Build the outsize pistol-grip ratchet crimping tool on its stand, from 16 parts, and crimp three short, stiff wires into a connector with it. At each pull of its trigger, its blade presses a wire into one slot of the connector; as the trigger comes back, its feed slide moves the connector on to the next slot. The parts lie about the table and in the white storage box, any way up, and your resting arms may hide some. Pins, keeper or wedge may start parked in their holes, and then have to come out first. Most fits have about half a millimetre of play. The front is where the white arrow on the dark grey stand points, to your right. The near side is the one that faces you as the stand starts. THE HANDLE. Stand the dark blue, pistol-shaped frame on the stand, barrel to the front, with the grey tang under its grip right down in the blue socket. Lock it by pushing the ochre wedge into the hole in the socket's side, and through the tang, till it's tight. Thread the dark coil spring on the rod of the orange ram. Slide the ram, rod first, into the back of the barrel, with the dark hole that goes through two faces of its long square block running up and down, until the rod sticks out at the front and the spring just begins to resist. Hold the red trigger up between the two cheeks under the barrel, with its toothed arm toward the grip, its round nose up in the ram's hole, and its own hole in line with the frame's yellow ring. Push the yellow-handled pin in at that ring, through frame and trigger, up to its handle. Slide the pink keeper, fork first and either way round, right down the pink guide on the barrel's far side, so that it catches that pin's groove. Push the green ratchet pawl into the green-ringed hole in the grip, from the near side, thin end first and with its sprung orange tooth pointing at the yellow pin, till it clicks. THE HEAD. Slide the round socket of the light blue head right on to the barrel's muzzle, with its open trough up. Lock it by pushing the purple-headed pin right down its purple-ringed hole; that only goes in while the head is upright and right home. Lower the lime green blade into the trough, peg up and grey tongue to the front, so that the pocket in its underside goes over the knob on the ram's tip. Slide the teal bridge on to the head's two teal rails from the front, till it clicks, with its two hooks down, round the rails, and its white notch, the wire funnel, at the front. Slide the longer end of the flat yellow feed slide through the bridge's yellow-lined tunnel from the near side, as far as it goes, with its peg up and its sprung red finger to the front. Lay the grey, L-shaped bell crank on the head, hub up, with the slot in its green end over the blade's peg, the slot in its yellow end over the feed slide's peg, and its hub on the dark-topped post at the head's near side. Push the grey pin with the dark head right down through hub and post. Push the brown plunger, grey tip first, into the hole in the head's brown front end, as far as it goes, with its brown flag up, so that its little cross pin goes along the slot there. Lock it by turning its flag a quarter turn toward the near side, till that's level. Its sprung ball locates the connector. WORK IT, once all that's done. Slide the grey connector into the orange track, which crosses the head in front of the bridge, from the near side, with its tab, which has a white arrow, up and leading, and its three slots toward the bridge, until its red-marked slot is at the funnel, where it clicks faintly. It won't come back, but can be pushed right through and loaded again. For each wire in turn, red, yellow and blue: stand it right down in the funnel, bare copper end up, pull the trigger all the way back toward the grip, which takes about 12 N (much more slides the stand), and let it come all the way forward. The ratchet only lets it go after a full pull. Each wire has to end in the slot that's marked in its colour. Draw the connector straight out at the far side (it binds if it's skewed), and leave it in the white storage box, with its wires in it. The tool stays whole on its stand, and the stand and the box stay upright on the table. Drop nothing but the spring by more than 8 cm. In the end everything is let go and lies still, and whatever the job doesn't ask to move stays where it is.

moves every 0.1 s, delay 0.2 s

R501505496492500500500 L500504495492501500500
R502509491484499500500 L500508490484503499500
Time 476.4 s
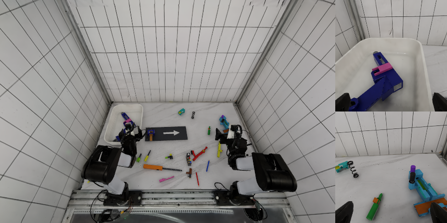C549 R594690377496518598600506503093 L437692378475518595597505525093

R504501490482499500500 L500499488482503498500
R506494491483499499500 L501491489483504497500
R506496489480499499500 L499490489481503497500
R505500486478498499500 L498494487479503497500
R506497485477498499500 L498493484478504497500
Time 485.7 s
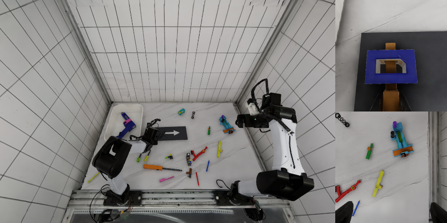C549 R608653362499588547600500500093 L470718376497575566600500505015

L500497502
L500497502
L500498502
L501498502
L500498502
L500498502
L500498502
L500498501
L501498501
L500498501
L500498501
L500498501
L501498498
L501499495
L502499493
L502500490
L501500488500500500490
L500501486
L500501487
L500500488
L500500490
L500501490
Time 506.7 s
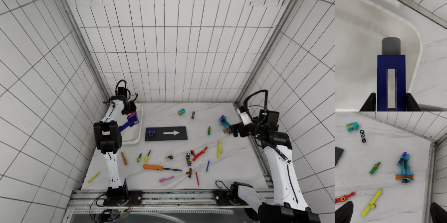C549 R597652361492564577593478528093 L436688415513587547589469533032

R479489503518485495493 L552474477501520482490
R478490503518484494493 L553475475500520482490
R479490502518484494500 L552477474500520482490
R478489502518484494500 L552477472500520482490
R478489502519484495500 L553476470500520481490
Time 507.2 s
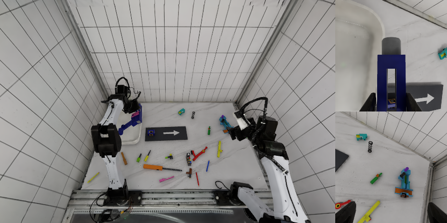C549 R591652360483551585586466538087 L449679409534582546588455515032

R478489501519484495500 L552475469499520481490
R478489500518485495492 L552474467500520481490
R478488500518484494492 L552474466500520481490
R477488499519484494500 L552474464499520481490
R482490499514488496500 L541479473499516484490
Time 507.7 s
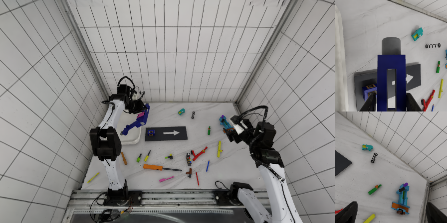C549 R585651360472536589578454543079 L463671400553575540582443497032

R482491498514488496500 L540480472499516484490
R482490498516487495500 L541481468498517483490
R480493497516486495500 L545479463498519482490
R479492496517485494493 L549476460498520481490
R478489496518485494493 L549474458498520480490
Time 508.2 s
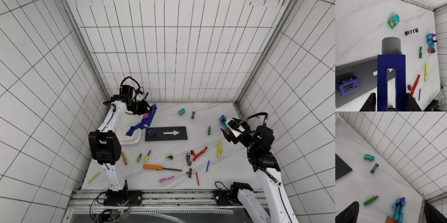C549 R580651359463525589569444545079 L475665392566568532574435484032

R479489495519485494500 L547474457498520480490
R478490495519485494495 L545475457498520480490
R479490494519485494495 L544474458498520480490
R479489493519485494500 L543474458498520479490
R479490493518485494500 L543473458499520479490
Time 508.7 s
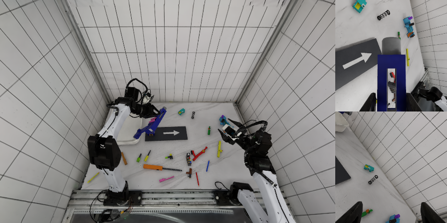C549 R575649358451511586559431542068 L489659379579558518561426471032

R479491493518485494500 L542473457499520479490
R479493493518485494500 L540472457499520479490
R479495493518486494493 L539472456499520479490
R479495492518486494493 L538473456498520479490
R480493492518486494500 L537474456497520480490
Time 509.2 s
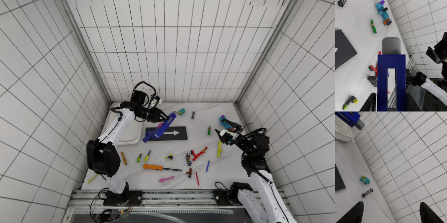C549 R569648357439499579548420537064 L502653366589545504543420459032

R482493492518487494495 L536477456496520481490
R481494491518487493495 L535481455495520482490
R481495490518487493500 L533484454494519483490
R479496489519485493500 L523485466494515486490
R478498489521483492500 L514484479495511489490
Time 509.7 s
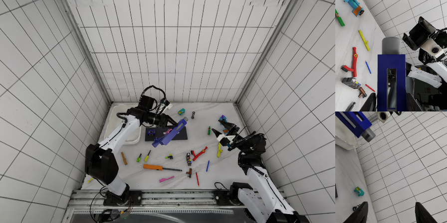C549 R563647355427491568537411527057 L515651352593533488524415453032

R476500488522482492495 L507483488496509490490
R475499487523482492495 L504486490496508492490
R475497485524482491500 L503488489496508492490
R476495483526482491500 L503489489495508493490
R477495484525481491500 L503490490496507494490
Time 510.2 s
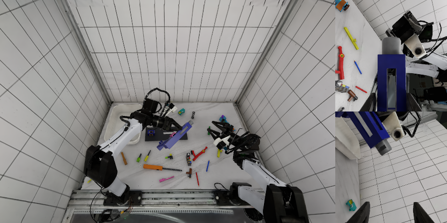C549 R555650355413486548524404514052 L518649349594528483517414452032

R477495486525481492500 L502493491496506495490
R477493487526481492500 L502495493497505496490
R477494487525482492500 L501497496498503498490
R477496487524482492500 L501500498
R478498488522482492500
